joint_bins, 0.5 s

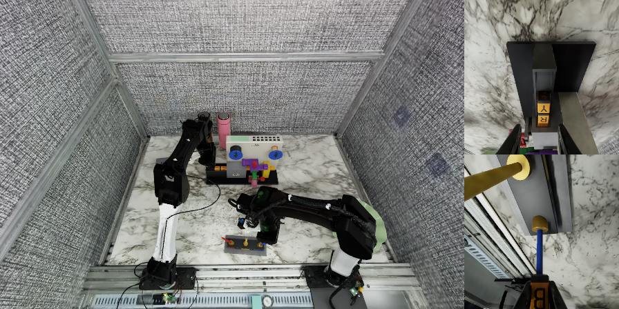R joints 59 102 74 -78 -7 -12, 111 -78 88, -24 -17 -96, 92 -35 -17, 16. L joints -13 137 135 -84 15 -103, 453 152 119, 1 -26 -96, 100 -1 1, 36. Camera -118 64 887, 63 0 -78, -1 -100 -1

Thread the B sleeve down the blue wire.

131 139 127 142 127 131 0 128 128 128 128 128 128 98
